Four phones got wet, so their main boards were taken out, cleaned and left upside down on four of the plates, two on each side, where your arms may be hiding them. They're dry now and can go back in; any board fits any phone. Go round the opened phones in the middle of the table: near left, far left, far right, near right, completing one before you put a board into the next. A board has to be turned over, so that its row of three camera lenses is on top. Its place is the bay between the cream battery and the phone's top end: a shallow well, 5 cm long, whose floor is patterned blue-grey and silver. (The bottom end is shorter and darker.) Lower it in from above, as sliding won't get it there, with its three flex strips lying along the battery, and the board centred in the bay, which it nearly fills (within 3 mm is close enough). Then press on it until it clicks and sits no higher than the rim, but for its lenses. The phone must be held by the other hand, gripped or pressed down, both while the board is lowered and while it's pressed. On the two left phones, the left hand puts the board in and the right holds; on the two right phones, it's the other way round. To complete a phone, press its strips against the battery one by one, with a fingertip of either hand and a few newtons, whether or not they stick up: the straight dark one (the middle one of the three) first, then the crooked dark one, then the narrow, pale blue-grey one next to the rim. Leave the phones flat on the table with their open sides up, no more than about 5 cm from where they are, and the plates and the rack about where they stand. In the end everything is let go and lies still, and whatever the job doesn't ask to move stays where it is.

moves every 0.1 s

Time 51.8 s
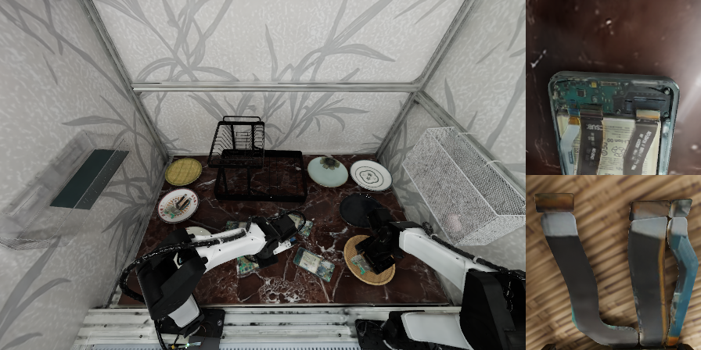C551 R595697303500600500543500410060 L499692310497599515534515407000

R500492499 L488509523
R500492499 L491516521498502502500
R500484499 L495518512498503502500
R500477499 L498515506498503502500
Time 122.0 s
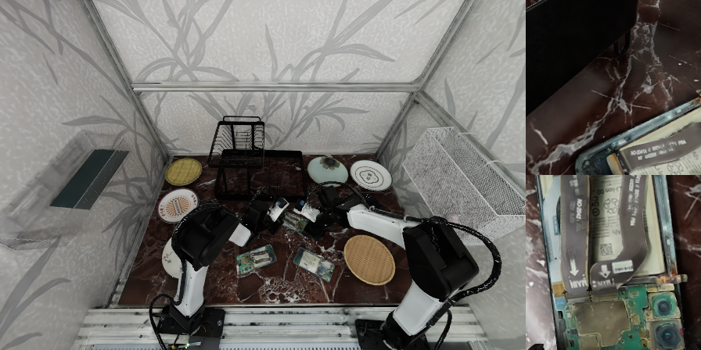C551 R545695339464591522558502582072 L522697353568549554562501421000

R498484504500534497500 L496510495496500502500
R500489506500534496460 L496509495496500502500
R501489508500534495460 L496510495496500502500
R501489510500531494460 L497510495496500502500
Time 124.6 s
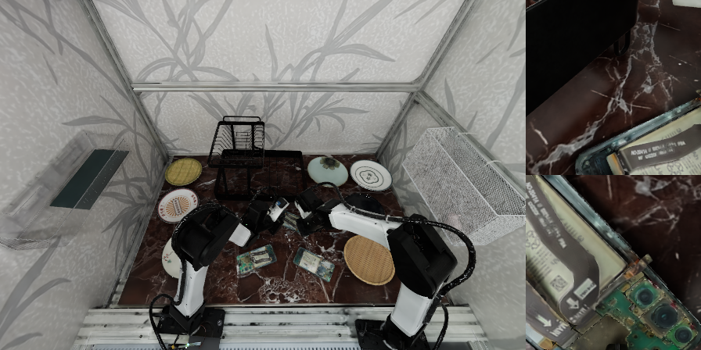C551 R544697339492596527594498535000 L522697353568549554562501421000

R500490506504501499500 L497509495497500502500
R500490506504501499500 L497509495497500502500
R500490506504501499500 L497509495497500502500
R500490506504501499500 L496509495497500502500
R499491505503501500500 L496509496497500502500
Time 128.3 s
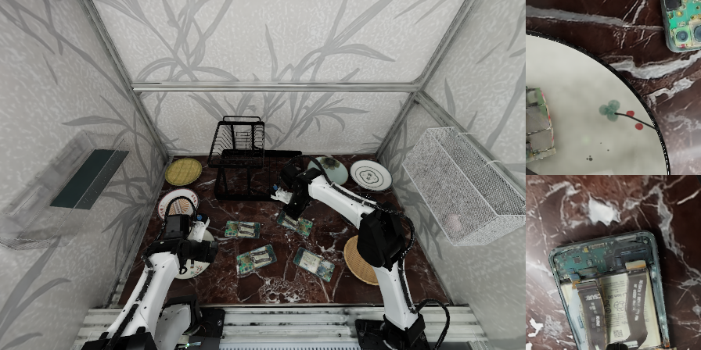C551 R528688349490599504559503581000 L444689314513592538598493483094

R497527487482477494500 L444485496506478508500
R501525485485483495500 L458483505509485508500
R504522483487488496500 L466482514512489508500
R505517482489493497500 L476479523515495508500
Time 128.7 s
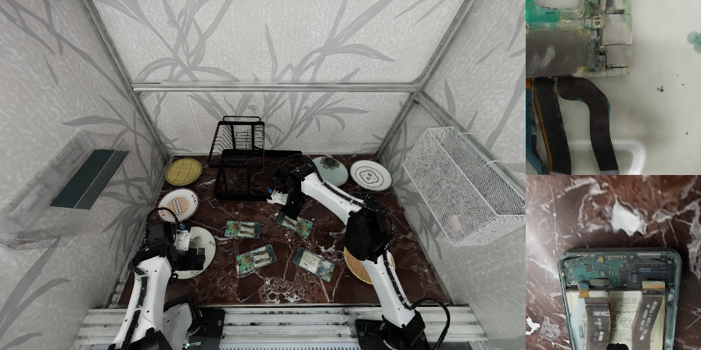C551 R527691349493600496548507588000 L435691306507595530600493500094

R504515487491495498500 L480478529517497509500
R502515490493497498500 L483477532518499509500
R502515491493497498500 L483476534519499509500
R502515492494498498500 L483476535519499509500
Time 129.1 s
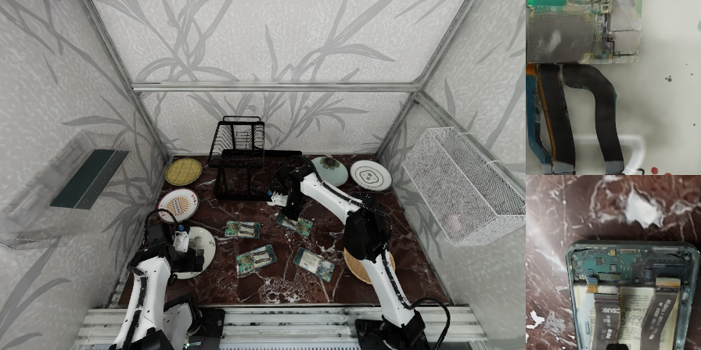C551 R528692347494600492545510589000 L434691304506596528600493502094

R501511494496499499500 L483476536520499509500
R501504497 L484477535519499508500
L486480532517499507500
L488484528513500505500
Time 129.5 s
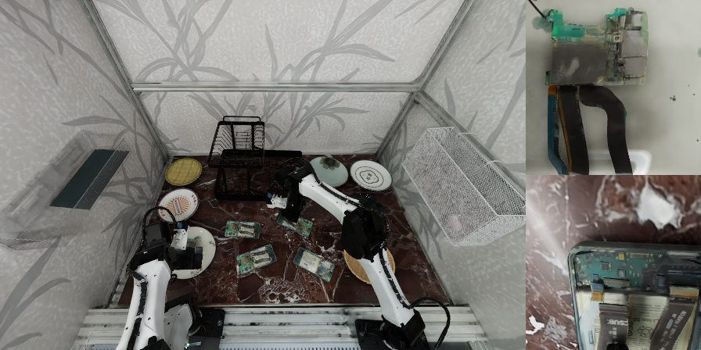C551 R528695346495599488544513589000 L432689308502594535600497502094

L489486523511500504500
L492489518509500503500
L495494512506500502500
L499498507503500501500
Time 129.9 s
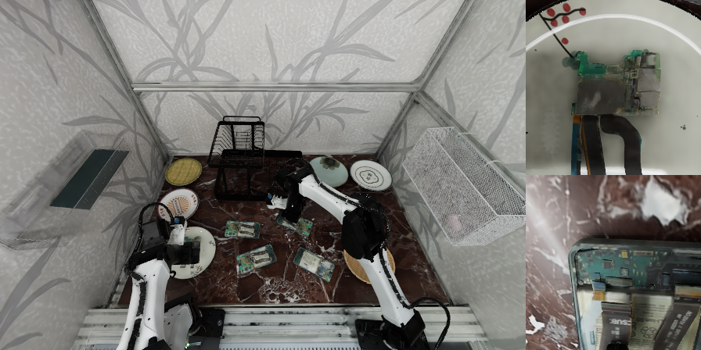C551 R528696345496599487544513589000 L430686312498591542600501502094

R499497501 L500499504
R499497502
R499497502
R499497502
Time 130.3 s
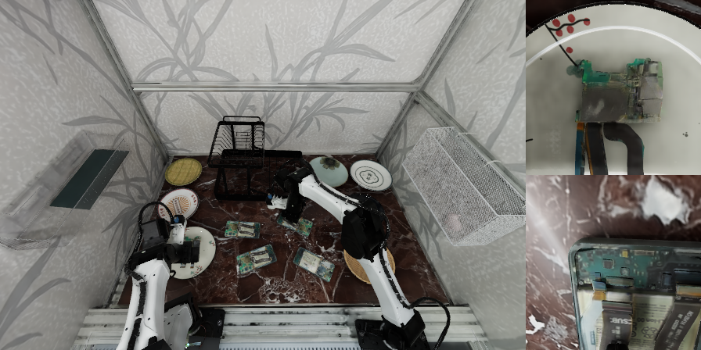C551 R528696345496599487544513589000 L430685313498590544600501502094

R499497502
R499501501 L501509506
R499505500500500501500 L502517513499501499500
R500508499 L502522517
R499509499499499501500 L501524517
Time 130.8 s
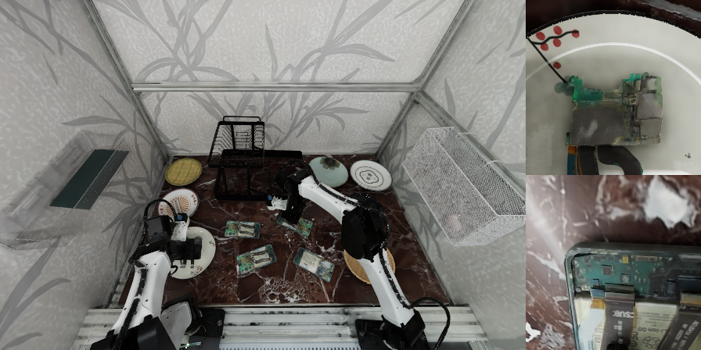C551 R528698345496599487544513589000 L430690317500591542600500500094

R502516498498499499500 L501521514
R505524496496499497500 L500519512
R506529495495499496500 L499517509
R507533494494499495500 L499517506
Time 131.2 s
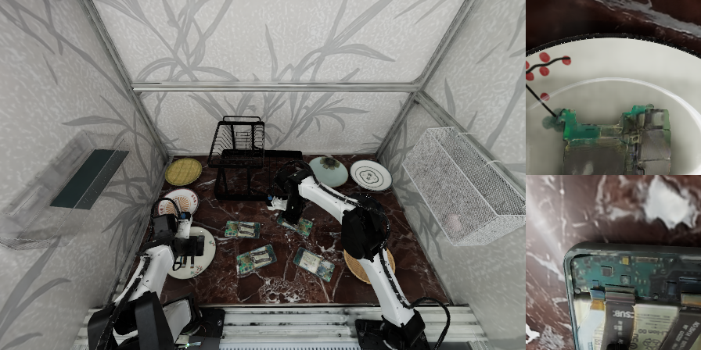C551 R528698345496599487544513589000 L430695322500590543600500500094

R507531494495499495500 L500516502
R506530495495499496500 L501516499
R506529495495499496500 L501512497499499500486
R505527495495499496500 L501509496498499500486
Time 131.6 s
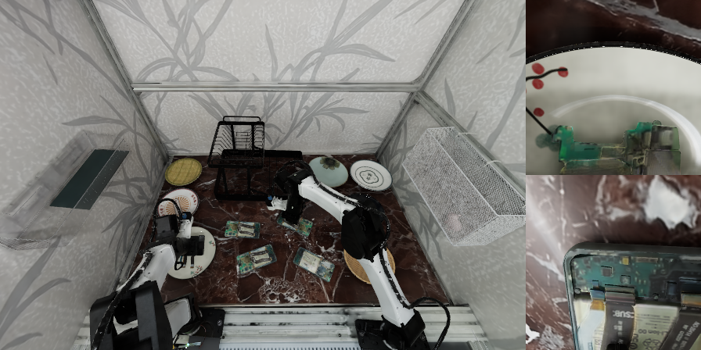C551 R528698345496599487544513589000 L430697323499590544600500501085

R503512497497499498500 L501507495498499500492
R501498498498500499500 L501507494
R499484500499500501500 L501507494
R499482500 L501507494
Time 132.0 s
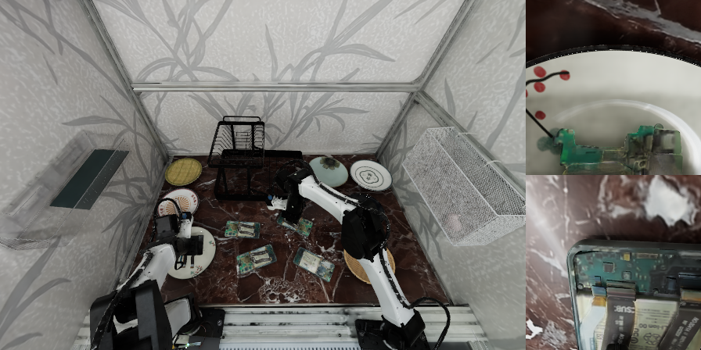C551 R528696345496599487544513589000 L430698323499590544600501501081

R500483503501497501500 L502506494498500500472
R504489503501494500500 L501505495498500500472
R508493508503489499500 L501505495498500500486
R510495514506485498500 L501505494498500500494
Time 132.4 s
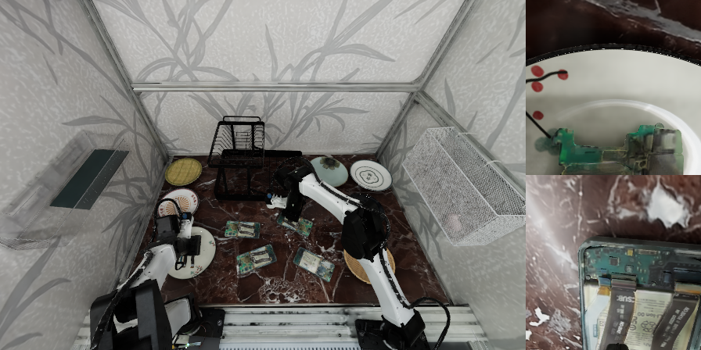C551 R528694346495599488538513591000 L430698323499590544600501501060

R511501517507484497500 L501498495498500500494
R511507517507484497500 L501491496499500499494
R509507516506489498500 L501491496499500499504
R508507512504493498500 L501491497
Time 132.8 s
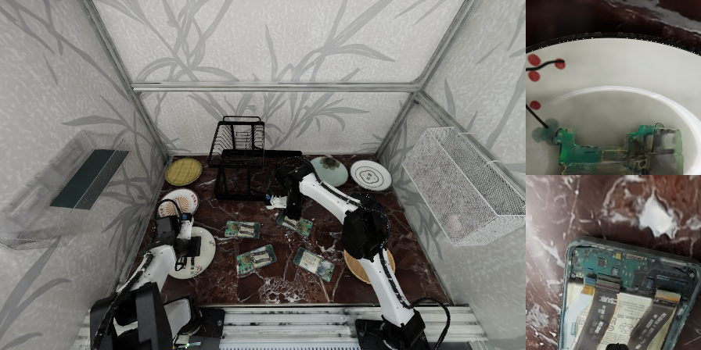C551 R528694348497600493525508596000 L431698322499590543600500501060

R509506508502497498500 L500483501
R509506506501499497500 L500476503
R508506505 L499471505
R508505505 L499475506
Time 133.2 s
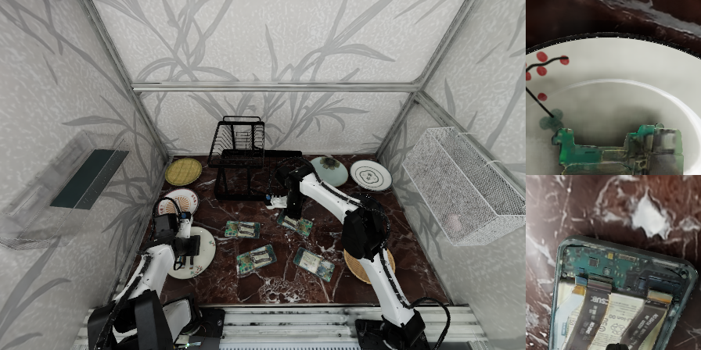C551 R529694349498600494524506597000 L431694322499591542600500501060

R507505504 L499478504
R505505503 L500481502
R502504501 L500479504
R500504499 L499478506
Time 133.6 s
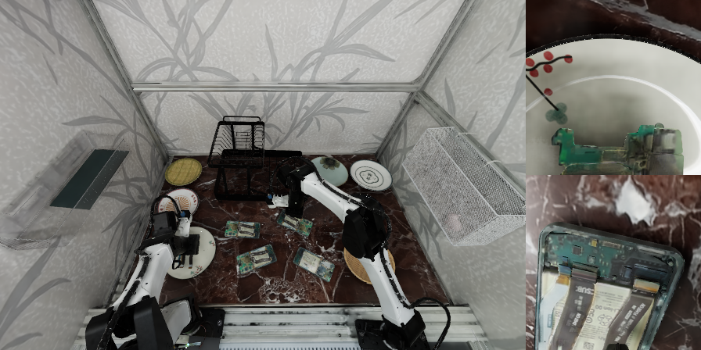C551 R530694350499600495524505597000 L431692321500591541600500501060

R499504499 L499478506
R499504499 L499478506
R499502499 L499479506
L499482506503500501500
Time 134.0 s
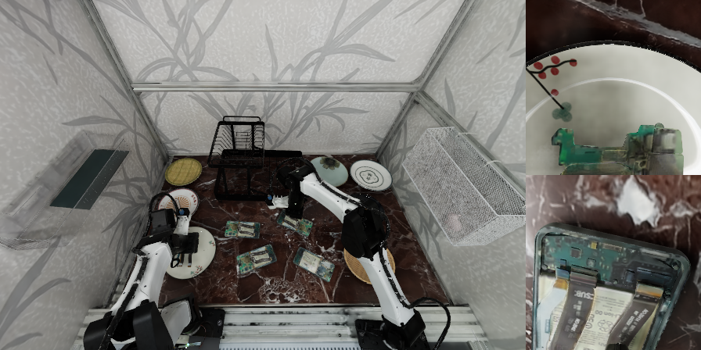C551 R531695350500600494524506597000 L431689321500591541600500501060

R498499500 L499485505503501501500
R498499500 L499487505503500501500
L498487506503500501500
L498486507504500501500
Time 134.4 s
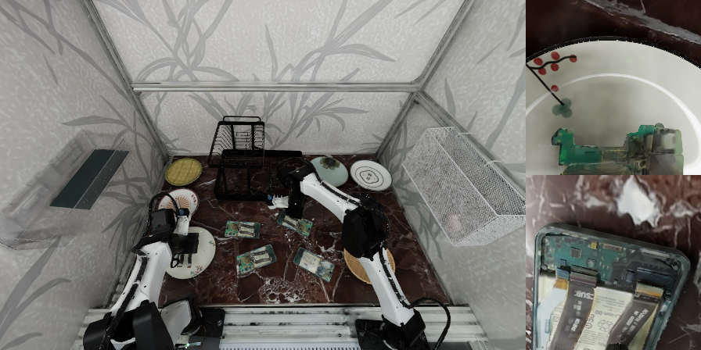C551 R531695350500600494524506597000 L431688321500592540600500501060

L498486507504500501500
L498488506504500501500
L499493504
L500498501
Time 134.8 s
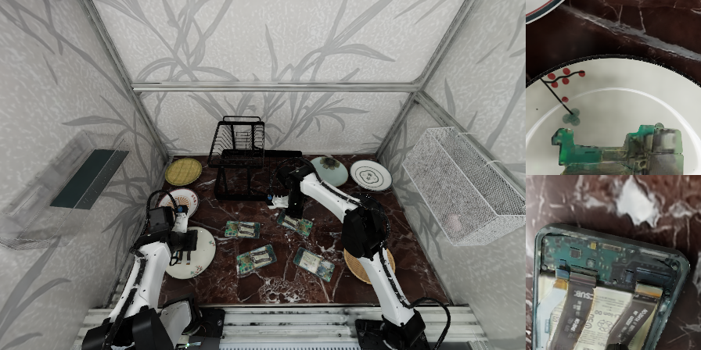C551 R531695350499600494524506597000 L430685322499590543600501501060

hold
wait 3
R501504500
R501507500
R501511500
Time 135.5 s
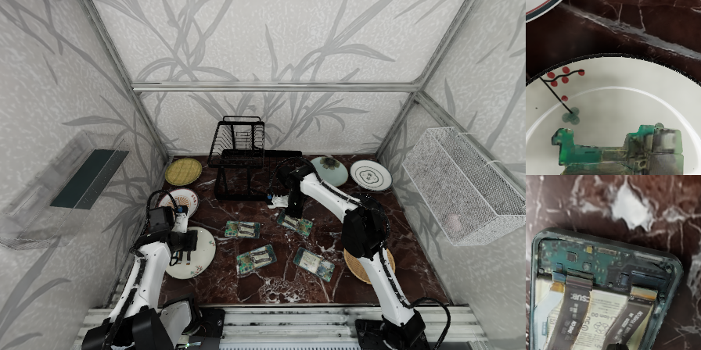C551 R530695351499600496524504597000 L430685322499590543600501501060

R502514498
R505524493496500498500
R508531489493500496500
R508532489492500495500
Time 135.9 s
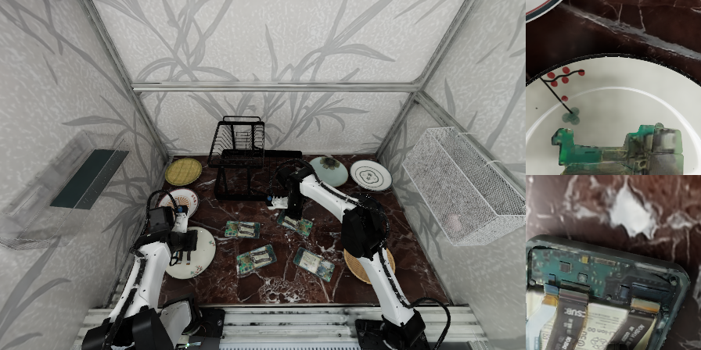C551 R530698351499600495524505597000 L430685322499590543600501501060

R509534488491500495500
R509532488492500495500
R509531488493500495500
R509529489493500496500
R508528489493500496500
R506516491495500497500
R505504494496500498500
R503493496498500499500
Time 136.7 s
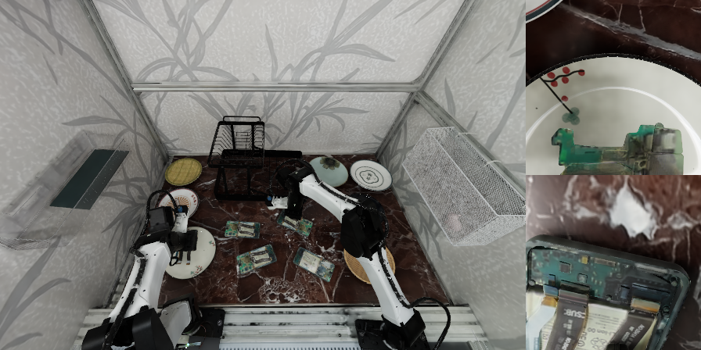C551 R530698351499600495524505597000 L430685322499590543600501501060

R502481498499500501500
R499480493498503501500
R497482488497506501500
R495489481495509501500
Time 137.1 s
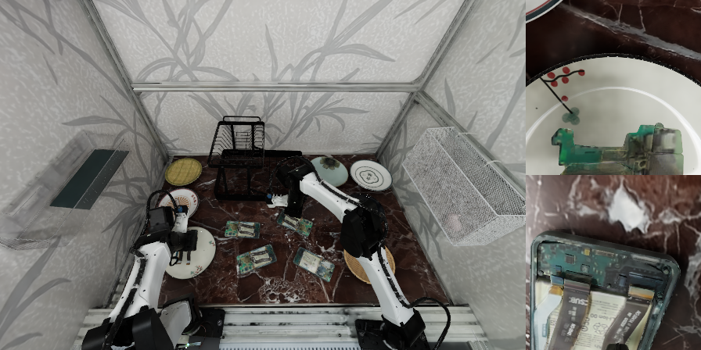C551 R530695351499600494527506596000 L430685322499590543600501502060

R494491478494511502500
R493492477494512502500
R492489479496509502500
R491486483498508503500
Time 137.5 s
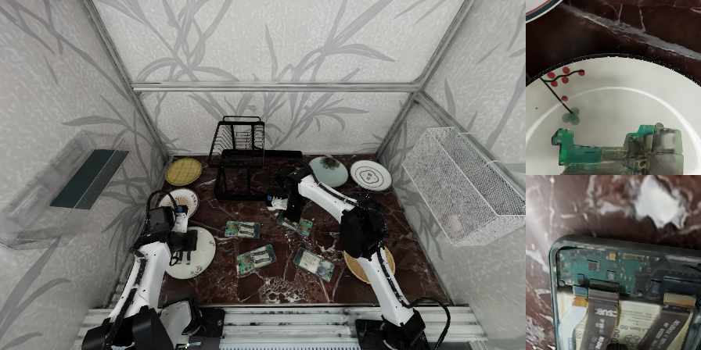C551 R529698346499599488536511592000 L430685322499590543600501502060

R491485486499506503500
R492487488499506504500
R492489489500505504500
R492491488499505504500
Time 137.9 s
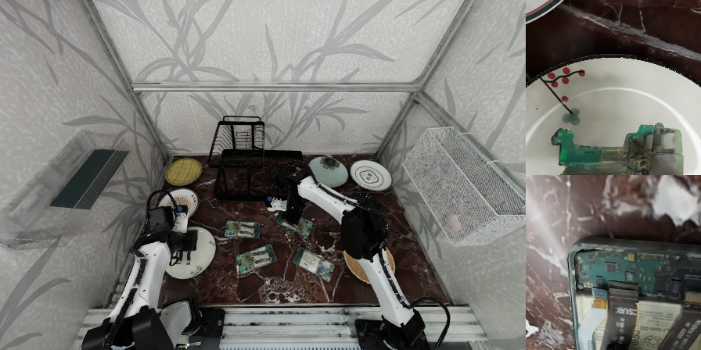C551 R529698344498599487542513590000 L430685322499590543600501502060

R492491489499504503500
R492491490500503503500
R493491491
R494491492
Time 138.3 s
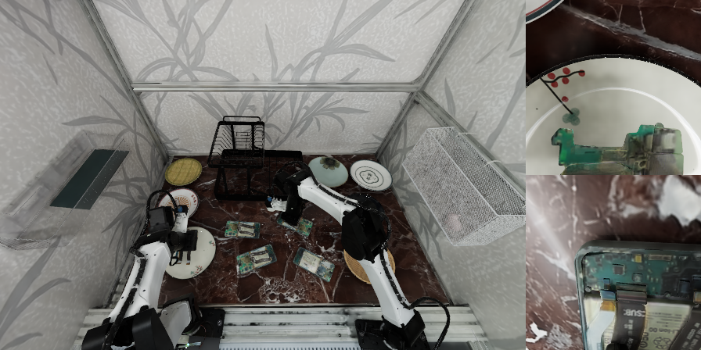C551 R528698344497599487544513589000 L430685322499590543600501502060

R495491492
R495491492
R496491494
R497492497
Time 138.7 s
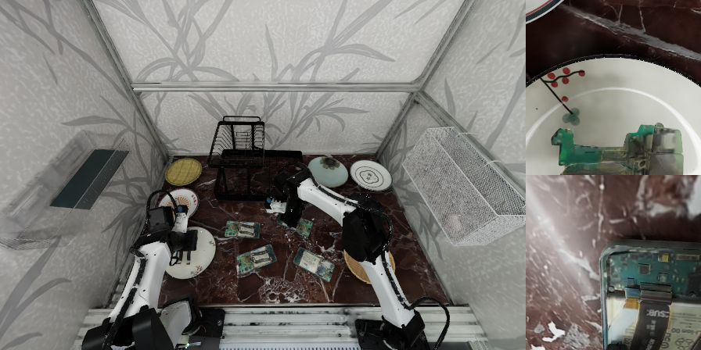C551 R527697341496599486544515589000 L430685322499590543600501502060

R499492501
R501494502
R501497502
R502500502
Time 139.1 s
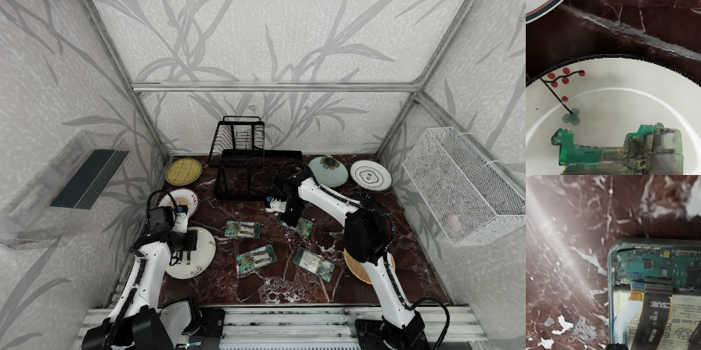C551 R526695341494599487544514589000 L430685322499590543600501502060

R502501501
R501501501
R501501501
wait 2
R501504501
R500507501
R500511500
R500513500
R504521497497500496500
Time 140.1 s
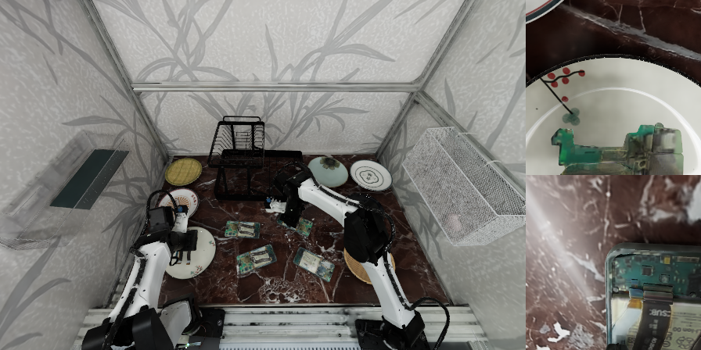C551 R526697341494599487544514589000 L430685322499590543600501502060

R507528496496500494500
R508532495495500493500
R510536494494500493500
R509532494494500493500
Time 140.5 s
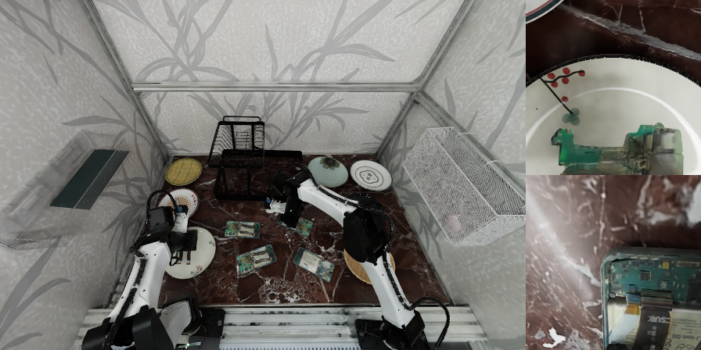C551 R526698341495599487544514589000 L430685322499590543600501502060

R508529494495500494500
R507528494495500494500
R507527495495500494500
R504504497497500497500
R500481500499500500500
R500469500
R500461500
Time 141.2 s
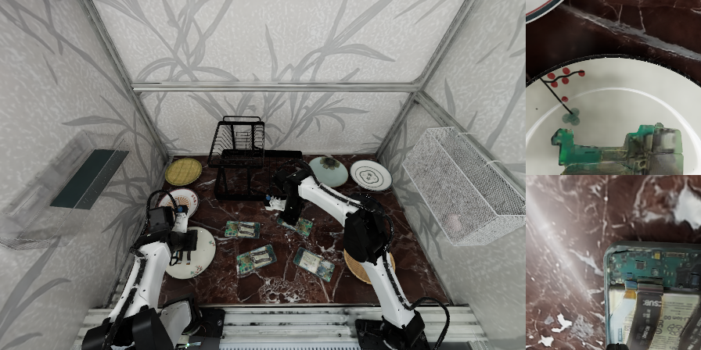C551 R525692343494599489544513589000 L430685322499590543600501501060

R502473496
R504487492497500498500
R505498491496500497500
R504499494497500498500
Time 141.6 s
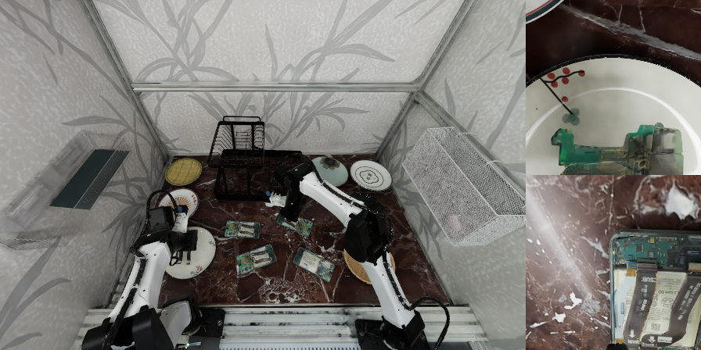C551 R526687342494599488544513589000 L430685322499590543600501501060

R503499496
R502499497
R501499498
hold
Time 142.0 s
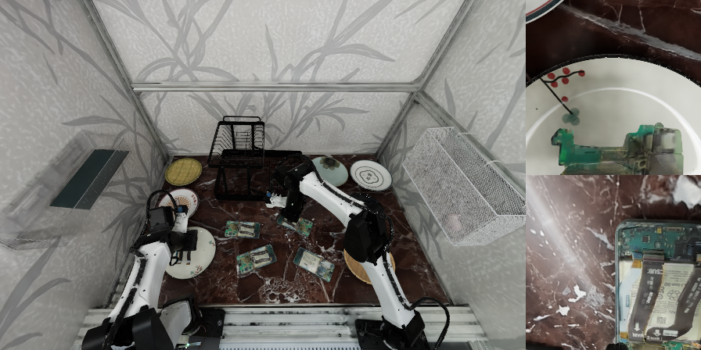C551 R527687341495599486544514589000 L430685322499590543600501501060

hold
hold
hold
hold
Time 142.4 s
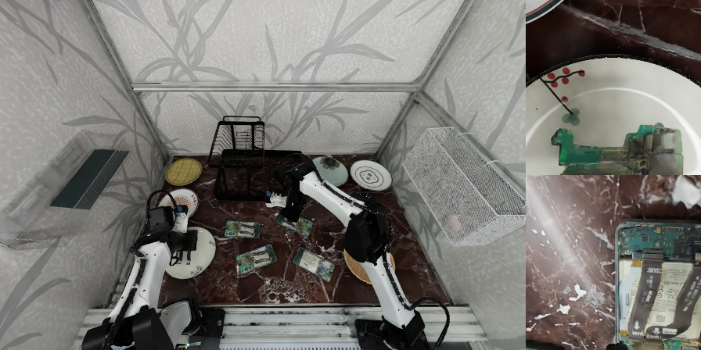C551 R526687341495599487544514589000 L430685322499590543600501501060

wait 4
R499499499501500502540 L504498501502500498500
R499497498501500504540 L509496501503499497500
R499492494503498510540 L523489503508498491500
R498483492506497517540 L535483504513498487500
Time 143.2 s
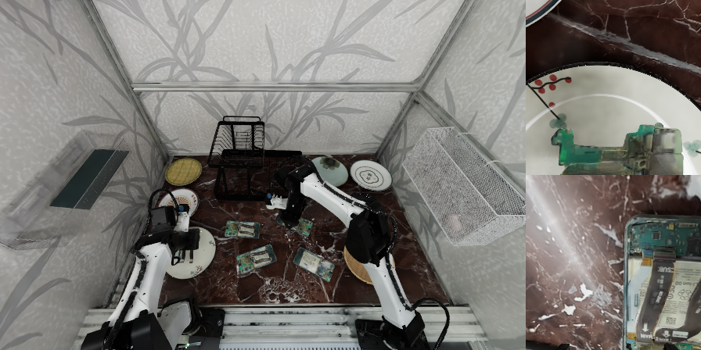C551 R527688339493599485544517588056 L434682324502588547600497501060

R496472490511495525540 L551476504517498479500
R493465494516493532529 L563475501518498472500
R490464495520491536513 L570474498514500467500
R487466496523489537505 L572472496512502464500
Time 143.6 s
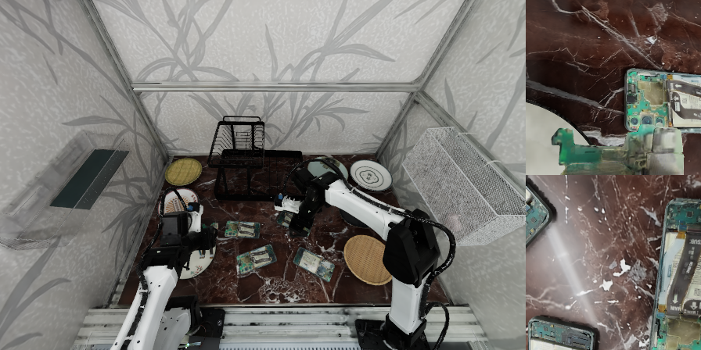C551 R530678332468595494536518591094 L454673324524574563596473494060

R485468496525488536500 L571471492507504462500
R485468496527487536500 L570471487504506461500
R485467496529486535500 L568470482499509461500
R487465496531485534500 L566468479496511462500
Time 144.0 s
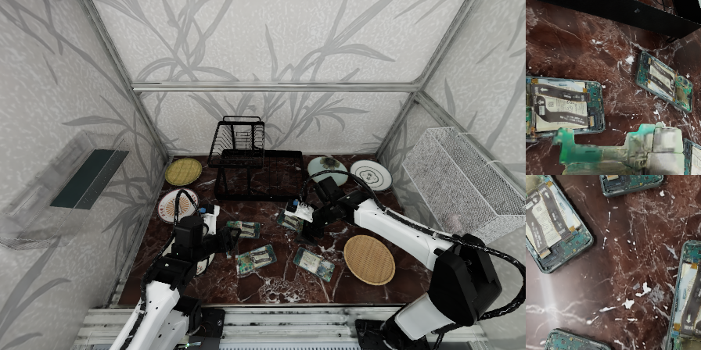C551 R530671325441580507524509597094 L477664320556556561579441483060

R488463495533484532500 L562467475492513464500
R490462493535484531500 L560466471489514465500
R492461491536483529500 L556465468485515467500
R494460489538483528500 L553465466483516468500
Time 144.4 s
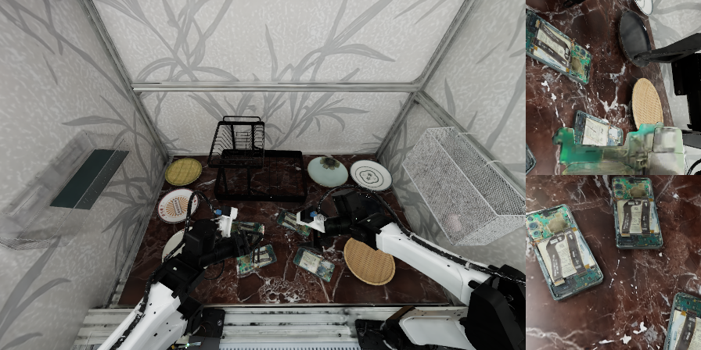C551 R530664320420558516512488599094 L497654310581539544551416480060

R496459487539483526500 L549465466479516471500
R498460483540483524500 L547465465476516473500
R500460481541483522500 L545464465473517477500
R502460479542484521500 L544458466473517478500
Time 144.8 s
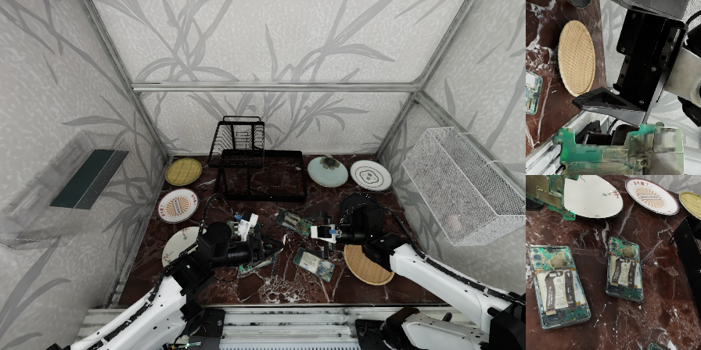C551 R531656314408534519504460592094 L512648298595527518528404498060

R505461477543485519500 L538456472476515481500
R507462474544486517500 L533455476479513483500
R509462472546487515500 L523463483484509486500
R510463471546488513500 L516472488489506489500
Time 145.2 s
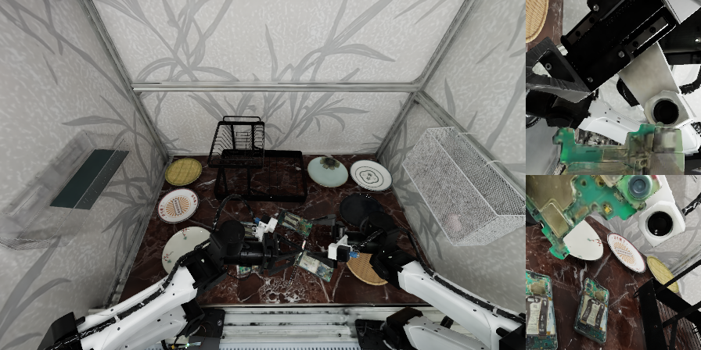C551 R534647306402512516503431572094 L523639291599517500516403517060

R512466470546489511500 L508480494494503492500
R513469469546490510500 L504485497498501495500
R512474471542492508500 L501487499501501496500
R511478473538494507500 L501489499502500496500
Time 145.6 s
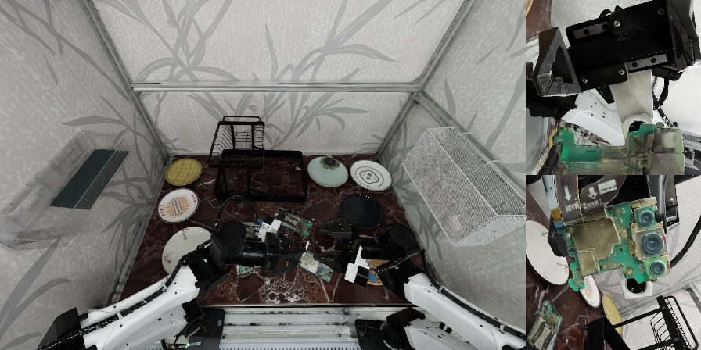C551 R538639298400497508506409542094 L524637290599514497514403522060

R509483479530496505500 L501491500502500497500
R507488484523497504500 L500492500502500497500
R504494490516499503500 L500493500502500497500
R503498494510500502500 L500494500502500498500
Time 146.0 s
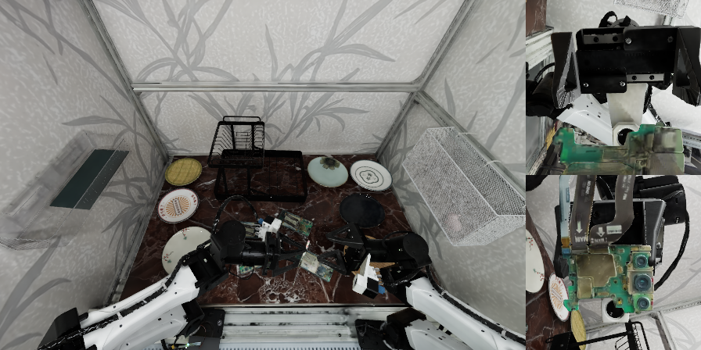C551 R539635293400493502508403523094 L524635290599512497512403521060

R502501497506501501500 L500495500
R502502499504501501500 L500497500
R502503500503502501500
R502503500503502501500
